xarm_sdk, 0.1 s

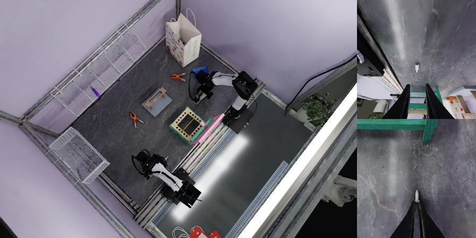R 237 -223 17, 0 42 -91, 100 0 0, 9. L 143 261 78, 0 -31 -95, 100 2 -1, 28. Camera -11 290 1498, 18 -20 -96, -74 -67 0
right.set_servo_cartesian([236.7, -223.1, 16.8, 179.9, -25.0, 90.2])
right.set_gripper_position(81)
left.set_servo_cartesian([143.2, 261.4, 77.7, -179.5, 18.3, 91.1])
left.set_gripper_position(263)

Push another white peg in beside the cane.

right.set_servo_cartesian([235.9, -223.5, 17.0, 180.1, -24.9, 90.0])
right.set_gripper_position(0)
left.set_servo_cartesian([142.9, 261.4, 77.5, -179.4, 18.3, 91.3])
left.set_gripper_position(267)
